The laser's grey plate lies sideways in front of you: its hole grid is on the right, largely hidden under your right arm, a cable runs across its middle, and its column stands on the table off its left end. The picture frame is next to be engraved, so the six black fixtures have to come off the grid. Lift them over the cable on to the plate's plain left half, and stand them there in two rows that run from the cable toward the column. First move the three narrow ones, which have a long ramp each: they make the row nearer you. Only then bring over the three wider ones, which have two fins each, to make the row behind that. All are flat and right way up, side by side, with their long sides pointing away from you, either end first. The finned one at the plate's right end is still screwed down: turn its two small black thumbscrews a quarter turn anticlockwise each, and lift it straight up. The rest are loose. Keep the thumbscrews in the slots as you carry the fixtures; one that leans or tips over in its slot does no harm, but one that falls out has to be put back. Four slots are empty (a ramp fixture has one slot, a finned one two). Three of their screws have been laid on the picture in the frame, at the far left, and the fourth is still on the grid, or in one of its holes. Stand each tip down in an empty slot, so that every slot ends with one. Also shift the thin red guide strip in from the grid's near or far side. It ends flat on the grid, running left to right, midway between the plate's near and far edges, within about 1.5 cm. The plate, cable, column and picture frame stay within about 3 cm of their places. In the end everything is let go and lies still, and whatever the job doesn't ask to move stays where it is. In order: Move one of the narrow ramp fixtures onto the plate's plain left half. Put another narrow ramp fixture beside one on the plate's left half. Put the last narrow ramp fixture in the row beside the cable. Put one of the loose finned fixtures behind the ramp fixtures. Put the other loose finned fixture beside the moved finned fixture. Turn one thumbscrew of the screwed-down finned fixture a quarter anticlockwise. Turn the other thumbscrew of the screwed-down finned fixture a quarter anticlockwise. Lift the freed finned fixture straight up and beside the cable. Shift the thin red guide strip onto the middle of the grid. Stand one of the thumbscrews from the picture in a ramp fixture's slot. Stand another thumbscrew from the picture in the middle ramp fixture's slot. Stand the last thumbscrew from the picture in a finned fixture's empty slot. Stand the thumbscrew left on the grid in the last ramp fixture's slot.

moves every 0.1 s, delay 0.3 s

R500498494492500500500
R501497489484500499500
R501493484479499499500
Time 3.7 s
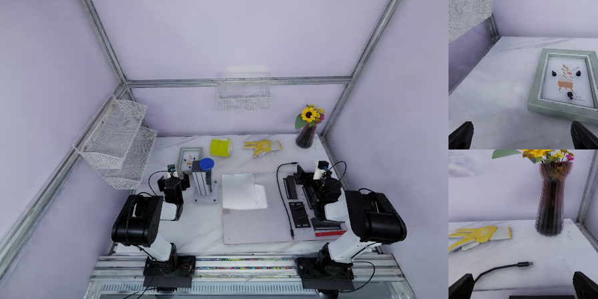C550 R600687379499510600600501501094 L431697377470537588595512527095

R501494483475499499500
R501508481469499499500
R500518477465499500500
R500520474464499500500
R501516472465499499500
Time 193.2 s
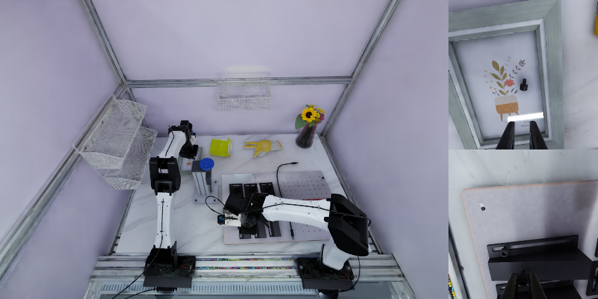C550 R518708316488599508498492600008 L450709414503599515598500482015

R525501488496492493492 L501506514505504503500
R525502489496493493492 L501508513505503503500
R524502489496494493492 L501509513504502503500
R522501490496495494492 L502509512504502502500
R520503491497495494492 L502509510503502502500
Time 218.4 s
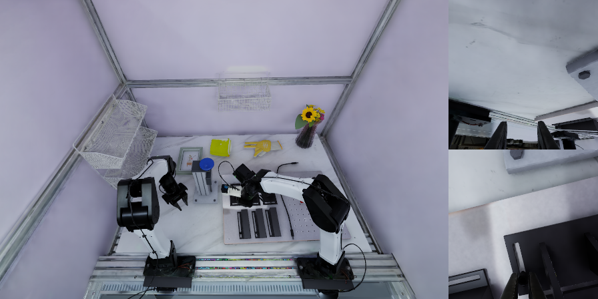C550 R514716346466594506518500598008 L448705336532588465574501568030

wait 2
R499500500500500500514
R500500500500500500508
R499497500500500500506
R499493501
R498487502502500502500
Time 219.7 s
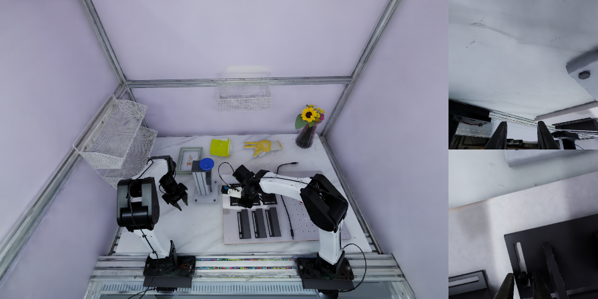C550 R514715346467594504518502598016 L448705336532588465574501568030

R542469511507517504500
R540483508506516503500
R539486512507517503500
R537484516509518505500
R536482517510517505500
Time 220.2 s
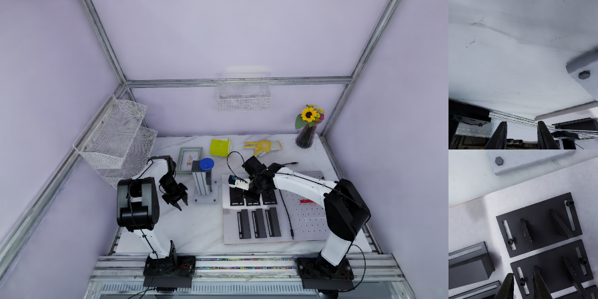C550 R522702349464592513528497596016 L448705336532588465574501568030

R538481519512518506500
R538481519512518506500
R537483518511518505500
R537482519512518505500
R538482519512519505500
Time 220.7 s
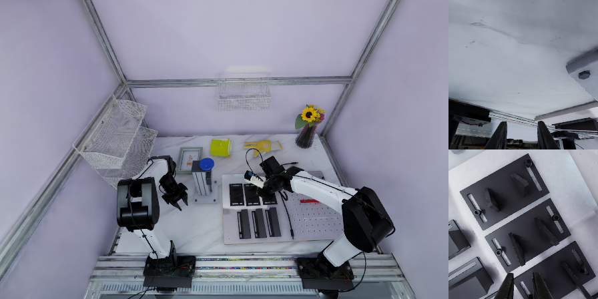C550 R540702353465590527549493587016 L448705336532588465574501568030

R537483518512518505500
R539482519512518505500
R539482519512518505500
R537483518512517504500
R538484517512518504500
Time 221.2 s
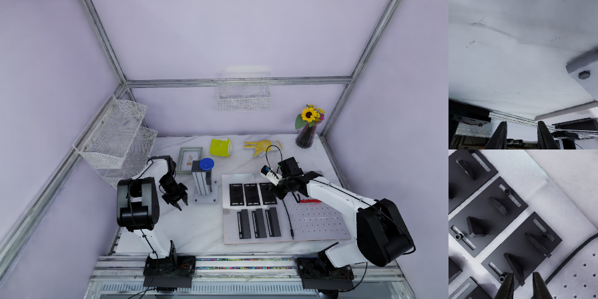C550 R556701357469586541568490573016 L448705336532588465574501568030

R539485518512518504500
R538486517512518504500
R539488518513518504500
R540489519513518504500
R538489519513517504500
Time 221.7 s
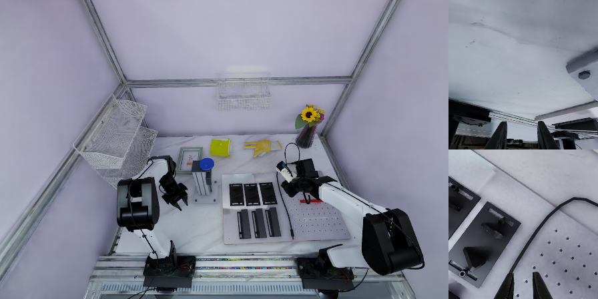C550 R571701361476582552581488557016 L448705336532588465574501568030

R539489520513517504500
R539490520514517504500
R537492518513517504500
R537495519512517504500
R538496520512517504500
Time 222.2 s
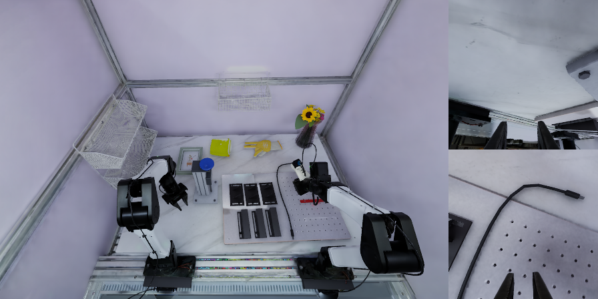C550 R587702365486577563592487536016 L448705336532588465574501568030

R537495519512517504500
R539494519512517504500
R540493519513518504500
R539493519512517503500
R541494518512518503500
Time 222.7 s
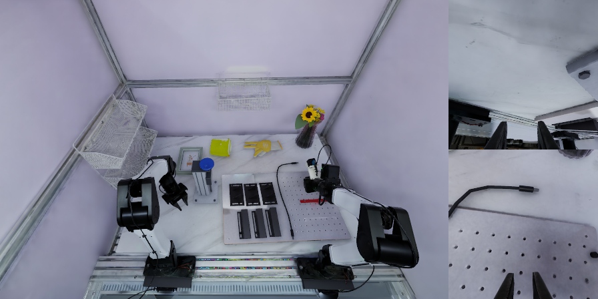C550 R603706370499571571599490512016 L448705336532588465574501568030

R540493518512517502500
R540492518512517502500
R531488515511513501500
R526487515511512500500
R523486516511510499500
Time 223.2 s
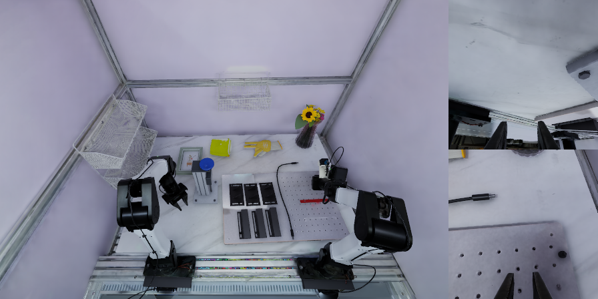C550 R617710373509567574600494493016 L448705336532588465574501568030

R523488515510510499500
R522488514509509499500
R521486513509509498500
R519484514509508498500
R517486513508507498500
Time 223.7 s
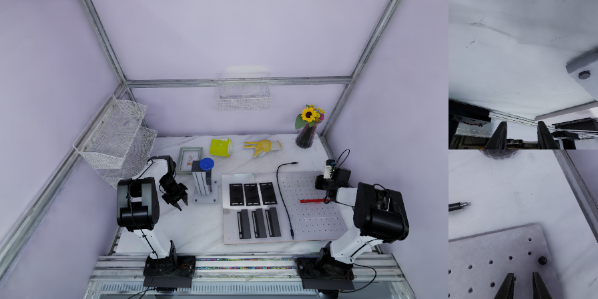C550 R624713375515564575598498482016 L448705336532588465574501568030

R515487512508506498500
R514489511507505497500
R512488510507505497500
R511486509506504497500
R510484509506504497500
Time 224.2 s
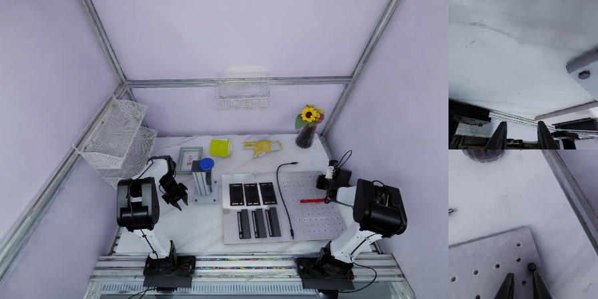C550 R627715376518562576597499477016 L448705336532588465574501568030

R510484508506504497500
R510484508506504497500
R509484508506504498500
R508486507505503498500
R506489506504502498500
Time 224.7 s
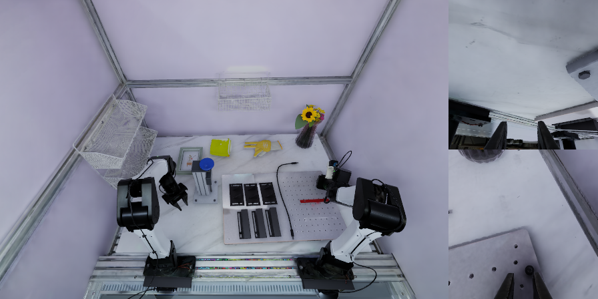C550 R628715377520562576597499476016 L448705336532588465574501568030

R503492503503501499500
R501495501
R500497500
R500498500
R499498500
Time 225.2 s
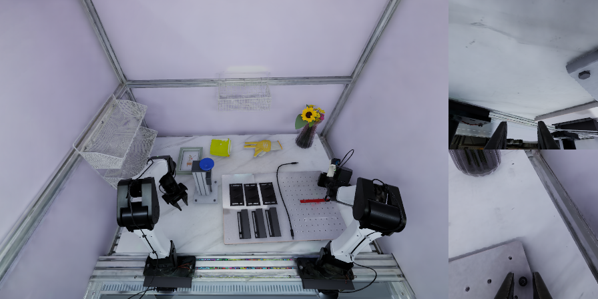C550 R630712379523558578596498473016 L448705336532588465574501568030

R499498500
R499498500
R499498500
R499498500
hold
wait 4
